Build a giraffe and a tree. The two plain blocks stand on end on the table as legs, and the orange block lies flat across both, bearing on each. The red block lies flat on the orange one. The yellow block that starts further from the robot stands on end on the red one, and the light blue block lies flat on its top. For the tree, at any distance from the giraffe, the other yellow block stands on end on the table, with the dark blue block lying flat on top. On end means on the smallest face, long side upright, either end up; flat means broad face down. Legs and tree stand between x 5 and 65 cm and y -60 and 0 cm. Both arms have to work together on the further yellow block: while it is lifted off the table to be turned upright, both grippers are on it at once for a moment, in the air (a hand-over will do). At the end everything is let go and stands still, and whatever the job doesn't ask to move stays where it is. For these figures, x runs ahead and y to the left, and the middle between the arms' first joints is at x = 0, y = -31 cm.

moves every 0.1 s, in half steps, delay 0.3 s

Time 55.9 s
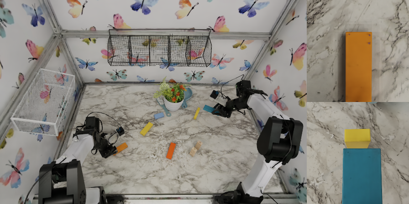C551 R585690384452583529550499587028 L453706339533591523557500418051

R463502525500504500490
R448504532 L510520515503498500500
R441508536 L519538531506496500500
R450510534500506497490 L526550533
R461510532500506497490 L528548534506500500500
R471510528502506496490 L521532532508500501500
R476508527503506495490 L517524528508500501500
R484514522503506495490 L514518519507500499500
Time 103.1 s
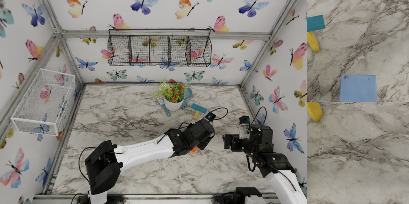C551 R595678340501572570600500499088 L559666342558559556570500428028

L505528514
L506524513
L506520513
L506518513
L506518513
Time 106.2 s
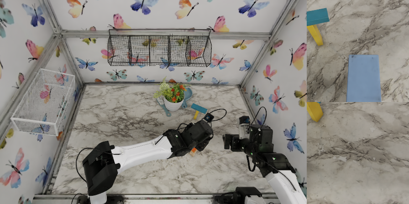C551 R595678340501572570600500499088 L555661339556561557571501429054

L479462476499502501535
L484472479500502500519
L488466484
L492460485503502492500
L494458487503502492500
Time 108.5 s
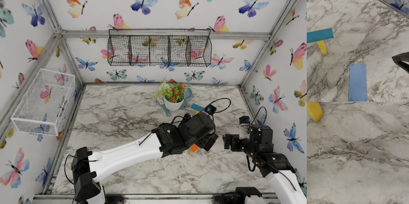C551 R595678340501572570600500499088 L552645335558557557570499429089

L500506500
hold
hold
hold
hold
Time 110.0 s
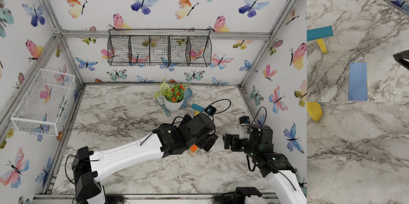C551 R595678340501572570600500499088 L552646335558558557570500429089

done
